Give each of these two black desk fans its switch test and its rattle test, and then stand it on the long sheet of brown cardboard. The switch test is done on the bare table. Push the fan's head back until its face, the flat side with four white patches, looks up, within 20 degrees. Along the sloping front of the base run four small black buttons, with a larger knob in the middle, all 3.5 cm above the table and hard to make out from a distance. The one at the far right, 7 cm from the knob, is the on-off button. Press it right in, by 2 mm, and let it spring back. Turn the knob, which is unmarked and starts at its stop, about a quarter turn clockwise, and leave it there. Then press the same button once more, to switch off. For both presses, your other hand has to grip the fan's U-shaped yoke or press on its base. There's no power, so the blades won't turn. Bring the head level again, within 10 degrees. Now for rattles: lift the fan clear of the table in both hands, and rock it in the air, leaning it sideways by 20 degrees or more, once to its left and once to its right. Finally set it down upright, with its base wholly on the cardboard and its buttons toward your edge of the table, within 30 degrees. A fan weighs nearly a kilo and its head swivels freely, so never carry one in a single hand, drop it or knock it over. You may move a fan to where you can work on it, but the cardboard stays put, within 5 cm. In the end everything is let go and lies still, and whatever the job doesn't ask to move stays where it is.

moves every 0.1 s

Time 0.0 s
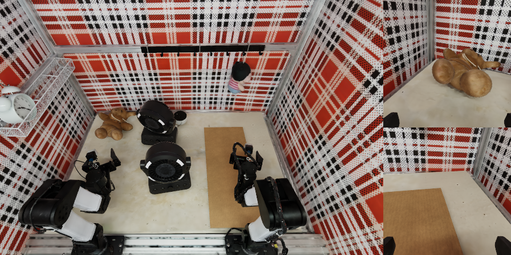C552 R564695370525518595597491476096 L390689363468504595594492532095

R483519511489497515500 L506507494493495497460
R466538522479494531500 L513514487485490494460
R454536530475493539500 L523502484486490493460
R450530529475494541500 L525493483489490493460
R450529517472497540500 L525491481489491495460
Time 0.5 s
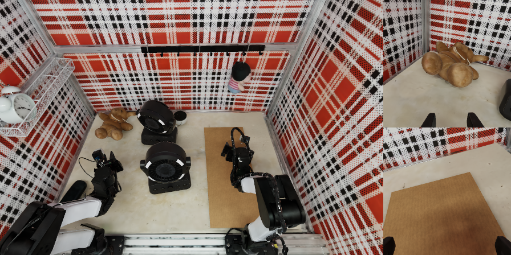C552 R552700381508540591596521482096 L402685360468513594593488534019

R450528509469500538500 L526491478488493496479
R451521501468503537500 L527487474489494497500
R452516496467505535500 L527482472491496498500
R455511488465507533500 L527480469491497499500
R456508482464509531500 L525479468492498501500
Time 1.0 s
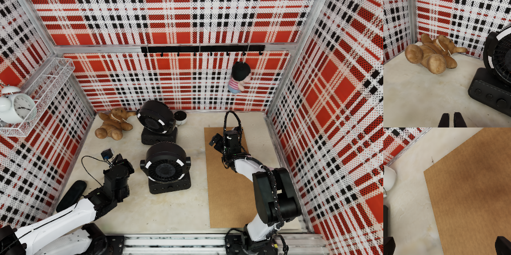C552 R535701386487563577581551472096 L418676352473521594594485531004

R458503474462511529493 L526476468493499502500
R460499469461513527493 L525475467494500502500
R463495462460515524491 L527476468494502503500
R466492457459517522495 L529477470495502505500
R469488451458518519493 L532483472496503507500
